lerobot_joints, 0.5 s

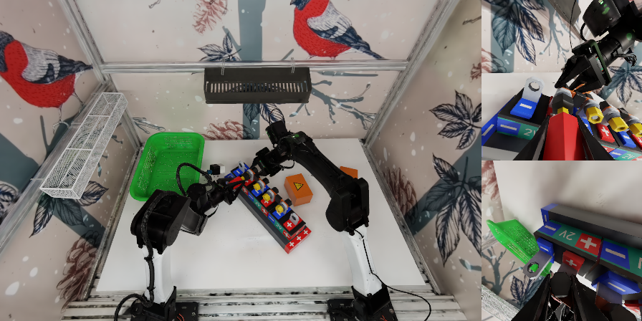R joints 28 134 130 -60 -26 78, 457 8 142, 14 57 -81, -67 -54 -50, 26. L joints -17 114 39 76 35 -24, 412 70 136, 61 -80 0, -72 -55 42, 32. Camera -111 72 887, 64 -1 -77, -2 -100 0
{"right_j1.pos": 27.6, "right_j2.pos": 133.7, "right_j3.pos": 130.0, "right_j4.pos": -60.0, "right_j5.pos": -26.3, "right_j6.pos": 77.9, "right_grip.pos": 29, "left_j1.pos": -17.3, "left_j2.pos": 114.4, "left_j3.pos": 39.5, "left_j4.pos": 75.9, "left_j5.pos": 35.2, "left_j6.pos": -24.2, "left_grip.pos": 35}

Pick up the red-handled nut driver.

{"right_j1.pos": 27.5, "right_j2.pos": 133.8, "right_j3.pos": 130.2, "right_j4.pos": -60.1, "right_j5.pos": -26.4, "right_j6.pos": 77.8, "right_grip.pos": 47, "left_j1.pos": -16.2, "left_j2.pos": 113.5, "left_j3.pos": 37.8, "left_j4.pos": 76.5, "left_j5.pos": 36.5, "left_j6.pos": -26.8, "left_grip.pos": 0}
